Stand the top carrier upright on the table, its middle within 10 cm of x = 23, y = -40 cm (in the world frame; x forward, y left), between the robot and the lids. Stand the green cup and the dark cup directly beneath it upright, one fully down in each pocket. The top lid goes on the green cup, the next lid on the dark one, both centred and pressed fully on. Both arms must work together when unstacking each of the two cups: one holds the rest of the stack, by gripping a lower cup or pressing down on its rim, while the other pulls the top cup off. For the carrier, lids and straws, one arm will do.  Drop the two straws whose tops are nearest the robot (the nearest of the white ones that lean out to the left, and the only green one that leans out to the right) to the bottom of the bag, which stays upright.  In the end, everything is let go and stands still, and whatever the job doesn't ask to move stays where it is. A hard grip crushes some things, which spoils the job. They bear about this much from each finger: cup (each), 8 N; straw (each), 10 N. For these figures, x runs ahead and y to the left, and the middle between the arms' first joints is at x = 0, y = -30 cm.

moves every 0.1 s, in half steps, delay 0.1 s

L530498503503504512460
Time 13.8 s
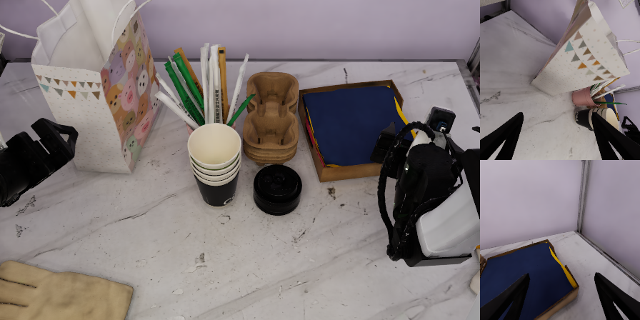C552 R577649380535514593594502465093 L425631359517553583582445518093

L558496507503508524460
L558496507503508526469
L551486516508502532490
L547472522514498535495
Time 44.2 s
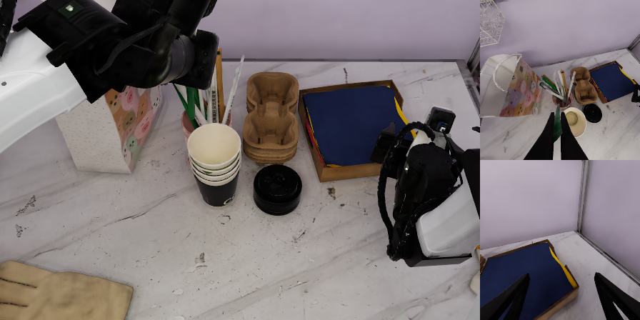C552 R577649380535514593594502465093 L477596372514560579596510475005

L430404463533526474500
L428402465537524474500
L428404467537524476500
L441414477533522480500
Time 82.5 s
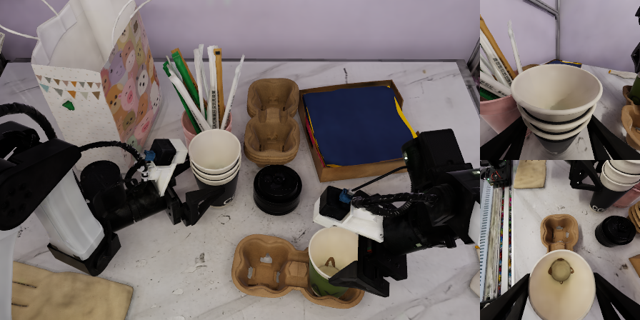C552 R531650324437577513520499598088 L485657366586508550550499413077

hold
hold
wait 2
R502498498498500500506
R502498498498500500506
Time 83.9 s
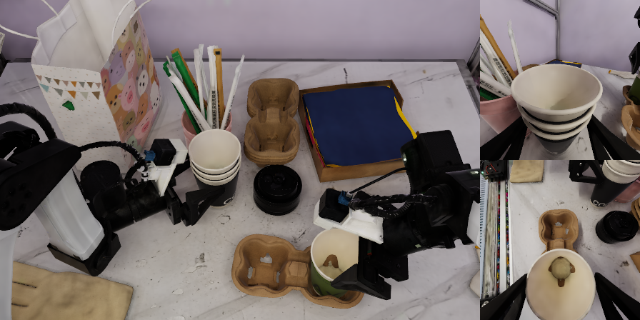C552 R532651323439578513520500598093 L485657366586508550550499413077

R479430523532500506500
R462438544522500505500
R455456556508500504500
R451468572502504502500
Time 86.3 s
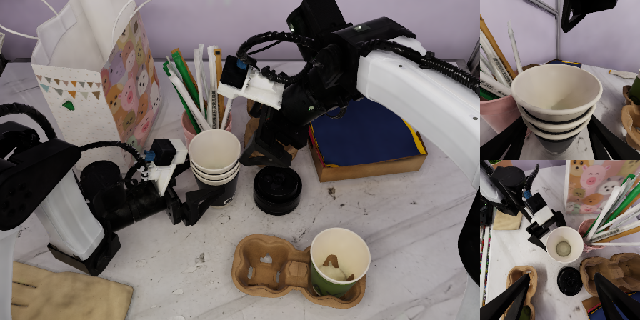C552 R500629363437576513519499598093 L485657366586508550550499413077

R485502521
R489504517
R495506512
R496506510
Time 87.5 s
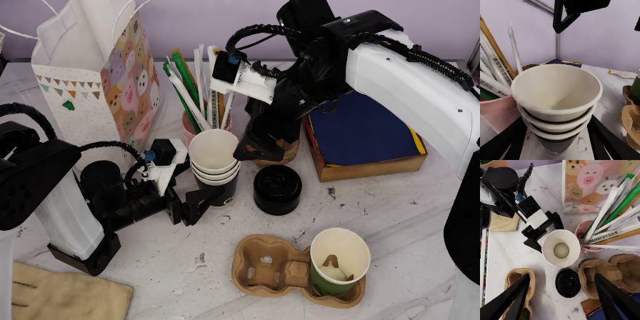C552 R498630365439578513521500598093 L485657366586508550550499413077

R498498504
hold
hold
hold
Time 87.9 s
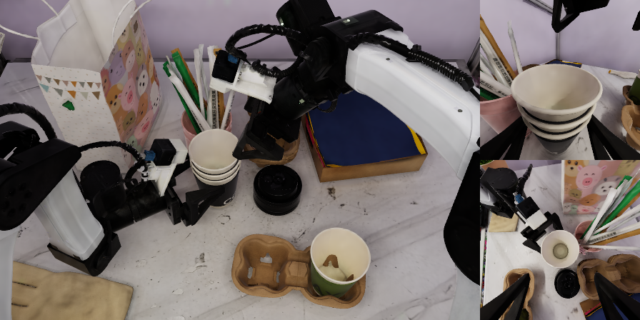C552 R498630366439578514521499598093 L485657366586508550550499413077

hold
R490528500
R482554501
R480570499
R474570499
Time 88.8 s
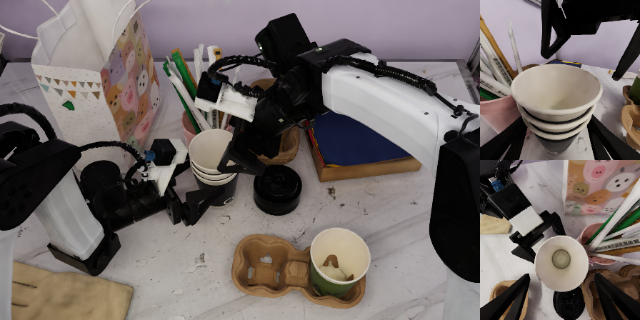C552 R491640367438577514519498598093 L485657366586508550550499413077

R484520503
R484516501
R484510503
R484502505
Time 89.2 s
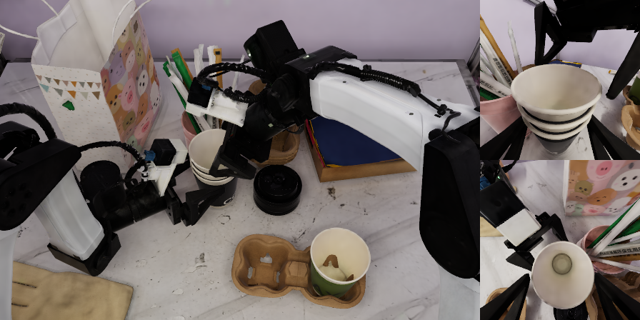C552 R488643367438578513520499598093 L485657366586508550550499413077

R482498507
R484500507
R490502504
R496504502
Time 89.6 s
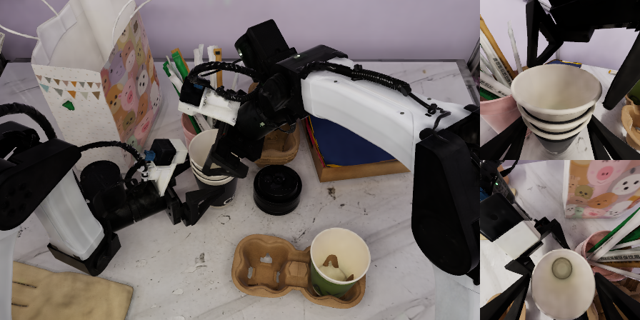C552 R485643368438577513520499598093 L485657366586508550550499413077

hold
hold
hold
R500500502498500498495
R500500500498500498495
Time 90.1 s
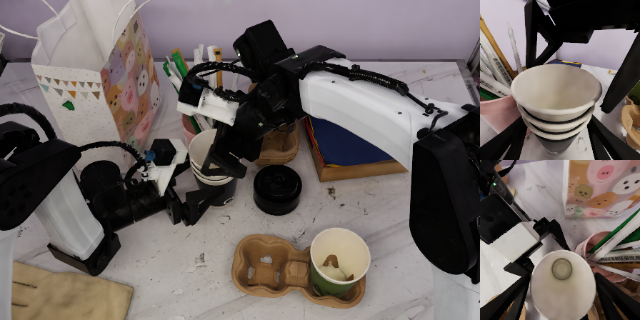C552 R485643368438577514520499598092 L485657366586508550550499413077

R502500500498500500495
R504504494
R504504496
R504504496
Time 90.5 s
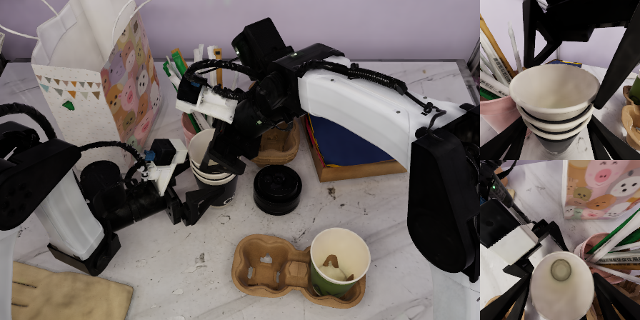C552 R485642368438577514520499598088 L485657366586508550550499414077

R504504496
R504504496
R504504496
R504504496
R504504496
R504504496
R502504494
R502504494
R502504494
R502502496
R502502494
R502502496
R502502496
R502502496
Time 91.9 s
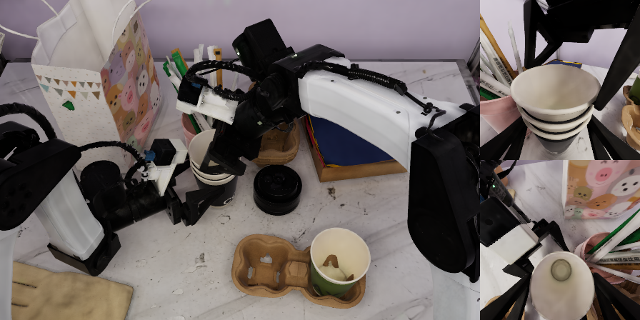C552 R485643368438577514520499598088 L485657366586508550550499414077

R502502496
R502502498
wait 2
R504478496504500502500
R504456496508500504500
R504430494514500507500
R502406494521500511500
R504376492529500517500 L498500504
R504356492533500520500 L496500506
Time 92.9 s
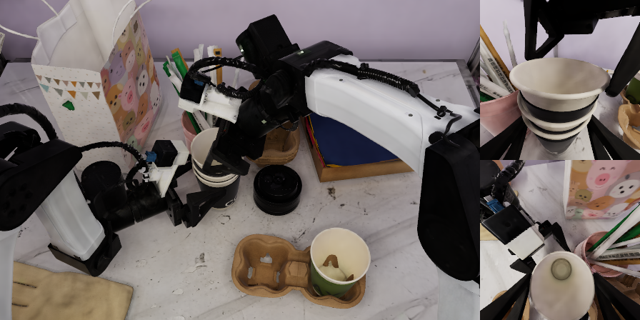C552 R486636366437576516521497598088 L486657365587508548548499412077

R505348486537500522500 L496500506
R507348484537500522500 L498500504
R516366465533500520500
R524382449527500517500
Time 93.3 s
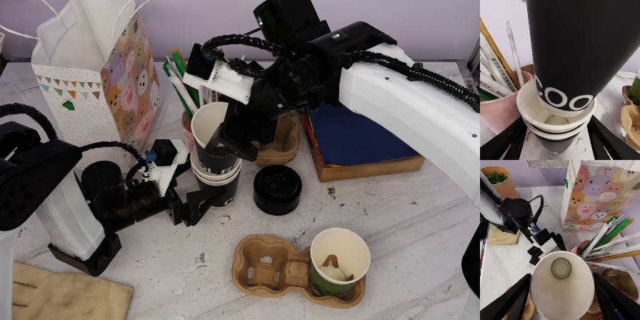C552 R489619361432569524521487597088 L485657366586508550550499413077

R529430439514498509500
R527468437504498502500
R525500441498498498500
R523518441494498494500
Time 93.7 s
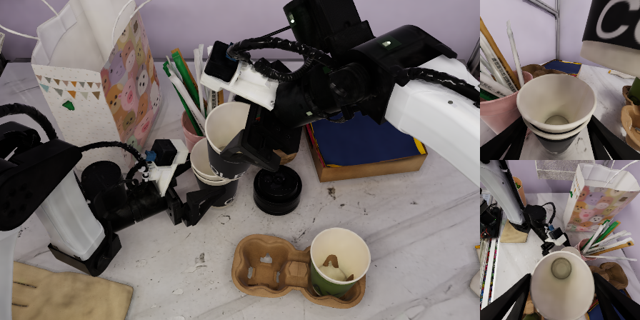C552 R496614349432569524521487597088 L485657366586508550550499413077

R523518441494500496500
R521510443496500496500
R520514449498500498500
R518520455500500498500
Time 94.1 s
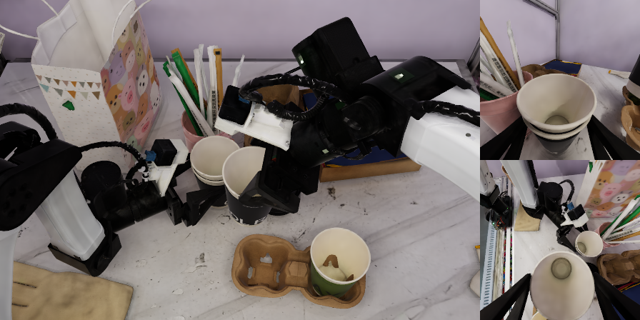C552 R501621337436575516520497598088 L485657366586508550550499413077

R516526463502502498500
R507510482
R500506496510500504500
R496502506512500505500
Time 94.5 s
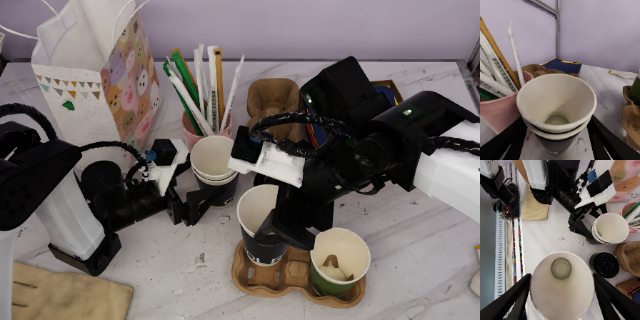C552 R505629329440579510520503598088 L485657366586508550550499413077

R494506510514500505500
R491500514516500507500
R487490519518500509500
R485484523520500509500
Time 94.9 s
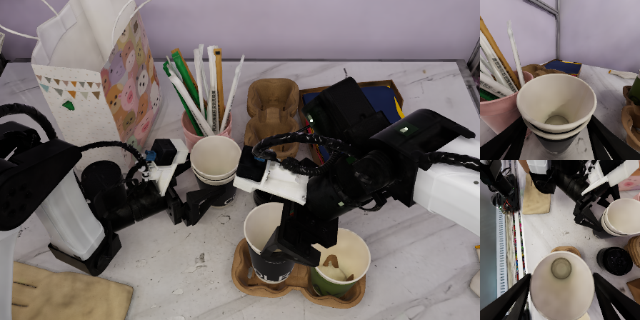C552 R507635326441581507521507598088 L485657366586508550550499413077

R483482523520500509500
R483482523520500509500
R485484523518500509500
R485484523518500509500
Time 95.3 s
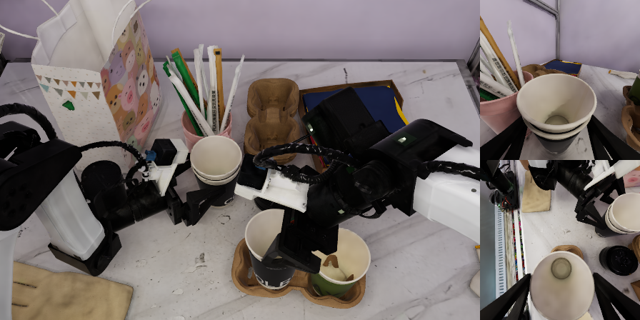C552 R507638325442581507521507598088 L485657366586508550550499413077

R483478525518500509500
R483472527520500509500
R481468529520500509500
R483468527520500509500
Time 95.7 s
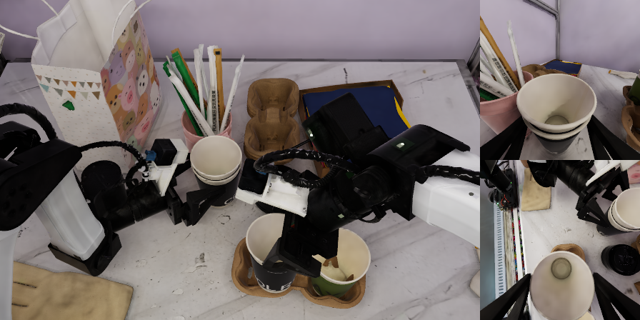C552 R507639324442581507521507597088 L485657366586508550550499413077

R483468527520500509500
R483468527520500509500
R483472525518500509500
R487478521512500507500
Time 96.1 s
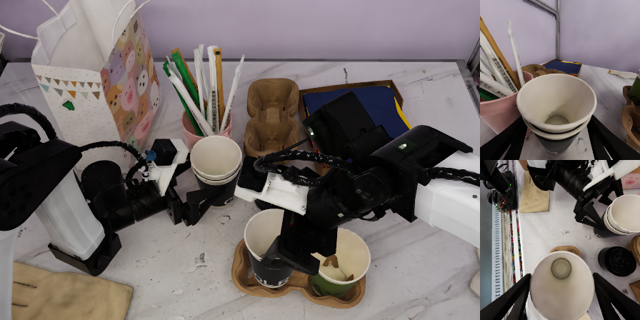C552 R507638326441580510521503598088 L485657366586508550550499413077

R491484514508500506500
R494488508
R496490506
R498492504
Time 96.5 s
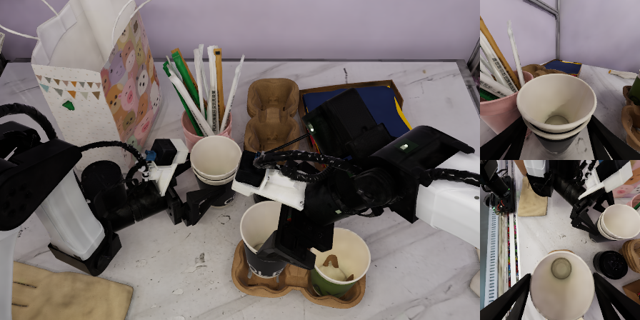C552 R505636328439578513521500598088 L485657366586508550550499413077

R500496502
hold
hold
hold
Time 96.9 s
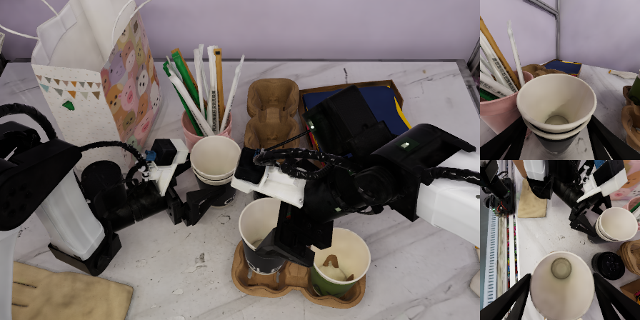C552 R505635328438577514521499598088 L485657366586508550550499413077

R502524498 L500500500500500500516
R502548498 L500500500500500500516
R502568496 L500500500500500500510
R504578496
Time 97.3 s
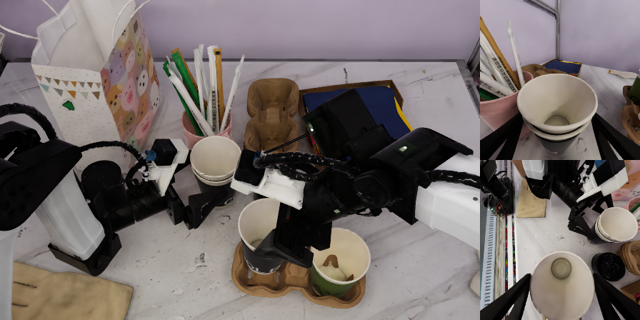C552 R505639328438577514521499598088 L485657366586508550550499413092

R500572500 L477496487496500506500
R498570502 L455492472495500512500
R498554502 L434484459491498516500
R498538500 L436484453489498519500
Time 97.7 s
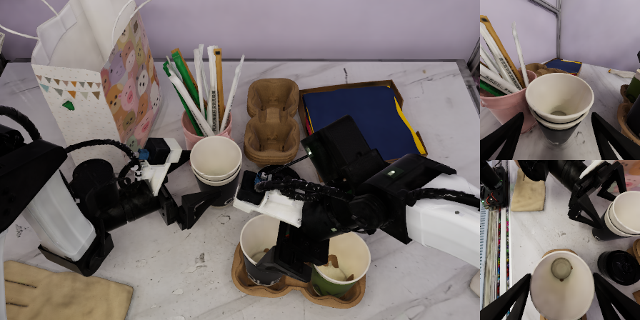C552 R505648327438577514521499598088 L479653364585511551552499414092

R498522500 L452498458487500519500
R502520498 L466508462485500519500
R504522494496500496500 L474518465483500519500
R504524492494500496500 L476520467481498517500
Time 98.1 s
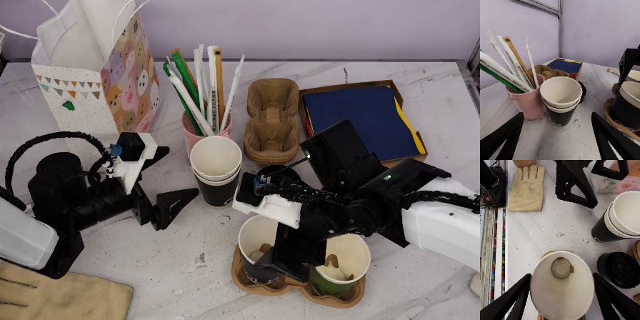C552 R505648329437576516521497598088 L473647360584516553553502415092

R504522492494500496500 L479518473483498515500
R504518494496500496500 L481524477485496513500
R504516494496500496500 L483528479484496511500
R506514494496500496500 L483528481486496511500
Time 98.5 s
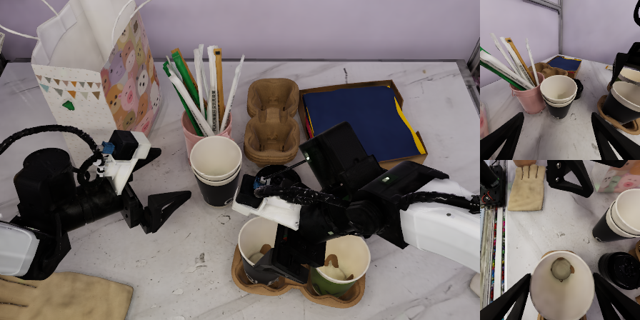C552 R505649328437576515521498598088 L470644356582521553554501416092

R506514494496500494500 L483520485488494511500
R508514494496500494500 L481514487490494508500
R508512496496500494500 L483516489490494508500
R508512496496500494500 L488522493492496506500
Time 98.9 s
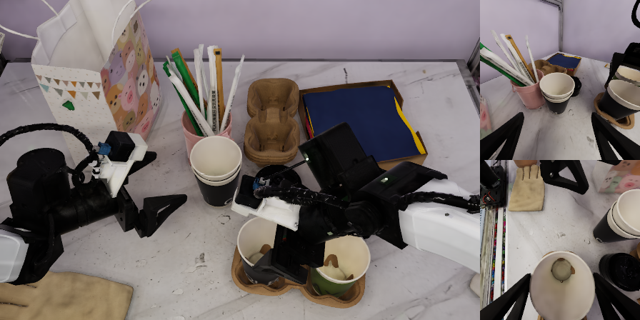C552 R504649328437576514520498598088 L469643354581524553555500416092

R508510496496502496500 L492528494492496506500
R508508496 L492528496492498506500
R506508496 L494524496494498506500
R506506496 L494522496496498504500
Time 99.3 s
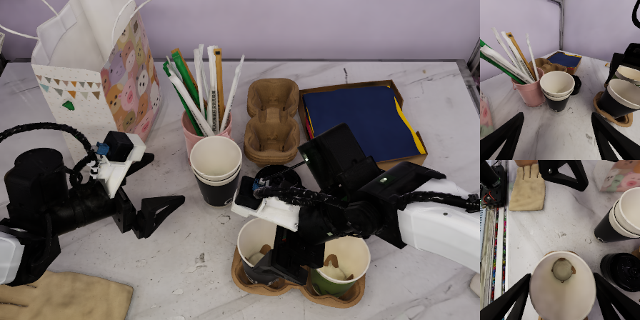C552 R504650328437576514520499598088 L468644354581526553555499417092

R506506498 L496518498
R504504498 L498512498
R504502500 L498504502
hold
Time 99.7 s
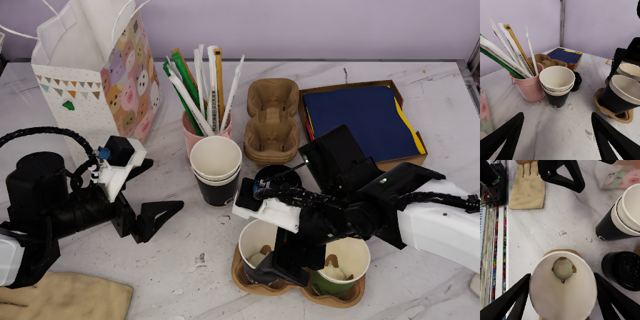C552 R505650327438577513520500598088 L467646353580528553556499417092

hold
hold
hold
hold
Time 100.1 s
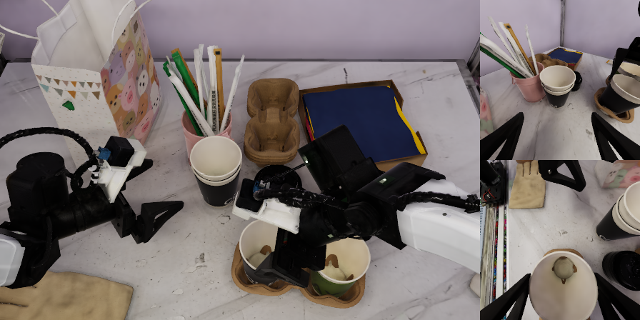C552 R505651327438577513520500598088 L467646353580528553556499417092

hold
hold
hold
hold
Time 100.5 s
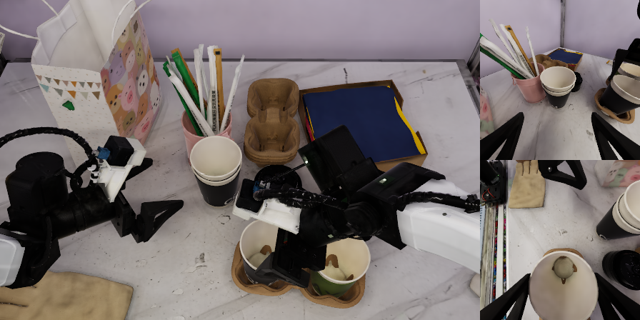C552 R505651327438578513520500598088 L467646354580528553556499417092

R498496500502498500506
R498496500502498500506
R494494500
R488482509506498508500
R486478511506498510500
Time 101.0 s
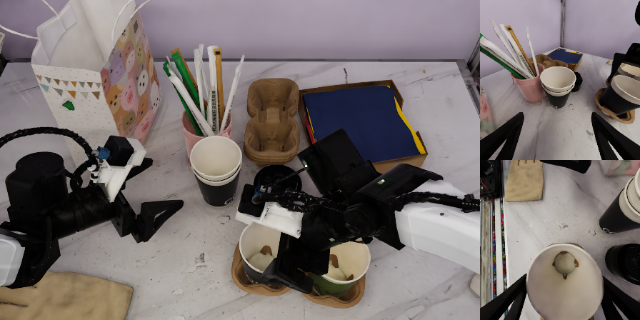C552 R507653326442581512522502598093 L467646354580528553556499417092

R486478511506498510500
R486480509506498510500
R486480507506498508500
R490454506513498513500
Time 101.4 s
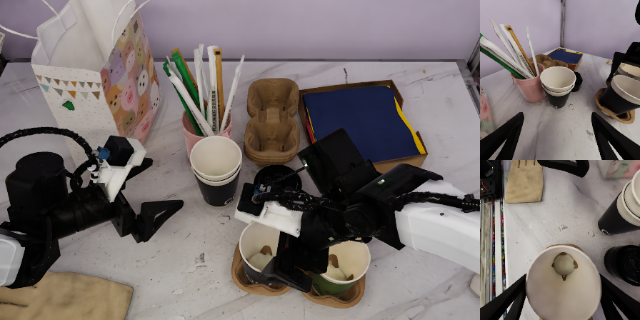C552 R506653327440579513521500598093 L467646354580528553556499417092

R494428506521500517500
R503420528519514513500
R510428548510528506500
R519454567496542496500
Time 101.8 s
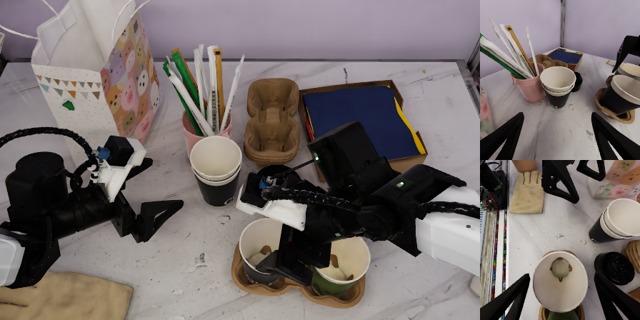C552 R505643329435573520523493597093 L467646354580528553556499417092

R532478573485552487500
R538504574479556483500
R540518572477558481500
R542532572479558481500
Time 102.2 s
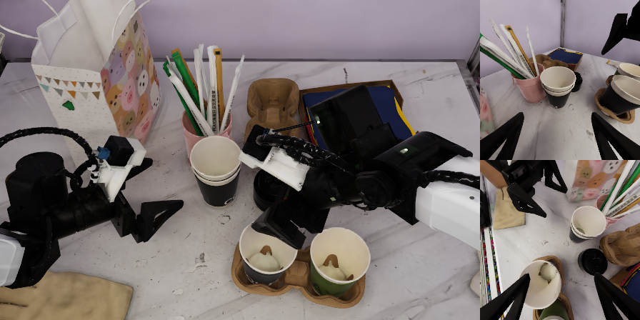C552 R508637341443576532545496589093 L467646354580528553556499417092

R542538574479560483500
R542546572483556483500
R539548564485552485500
R535542556489544486500
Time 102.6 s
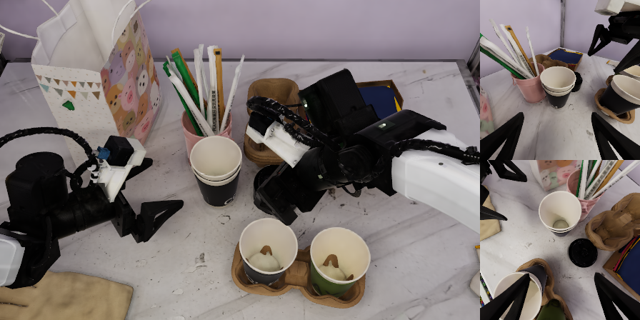C552 R511642350456582536563500577093 L467646354580528553556499417092

R526526541494532490500
R520516539498528492500
R518514537500524494500
R516516539500524494500
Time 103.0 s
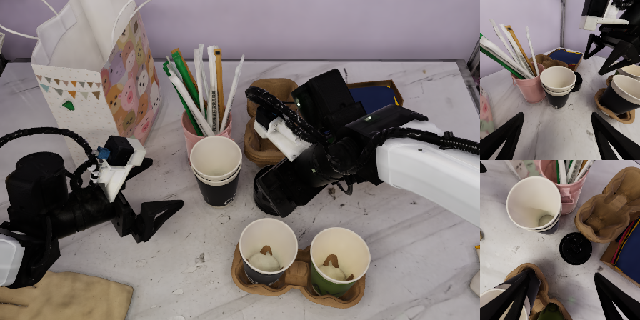C552 R514647355464585538573501568093 L467646354580528553556499417092

R518518535500522492500
R516516531500520492500
R516514531500518494500
R515512529500518494500
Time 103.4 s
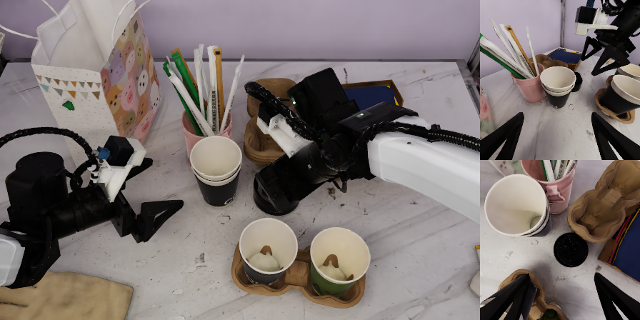C552 R515650358468587539579501562093 L467646354580528553556499417092

R515514529500518494500
R513510525500514494500
R511508521502512494500
R511504517502510494500
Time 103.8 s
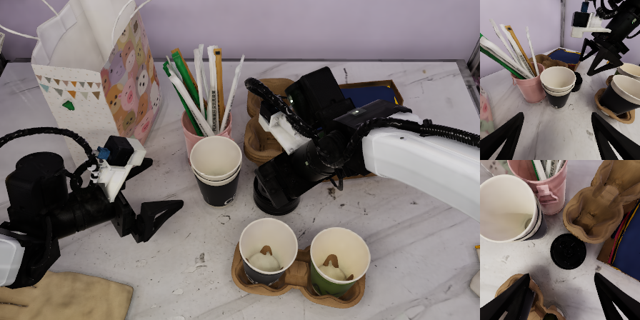C552 R515651360471587539581501558093 L467646354580528553556499417092

R511504516502508494500
R511504514502506496500
R511506514502506496500
R508506510502506496500
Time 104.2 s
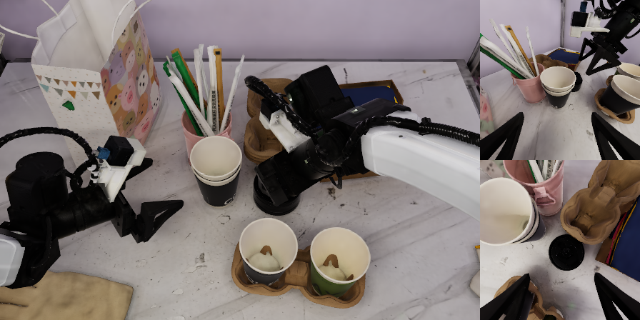C552 R516651361472587540582500557093 L467646354580528553556499417092

R506504508
R502500504
hold
hold
